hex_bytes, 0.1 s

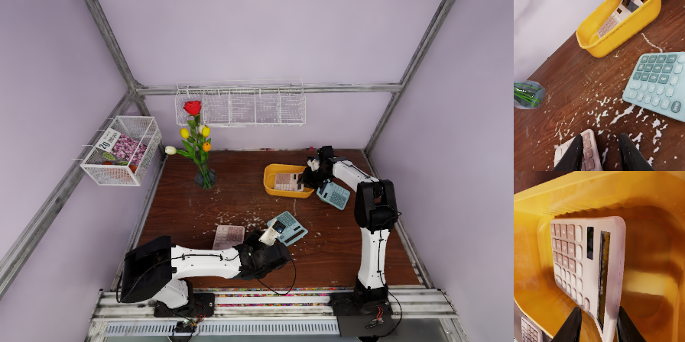R 209 822 604, -50 83 24, 84 54 -11, 34. L 14 762 339, 7 50 86, 76 53 -37, 36. Camera 886, 0 77 64, 100 0 0

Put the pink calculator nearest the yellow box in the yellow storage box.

7FC8057E2800800800A2285189C7D97D67FF8759C8
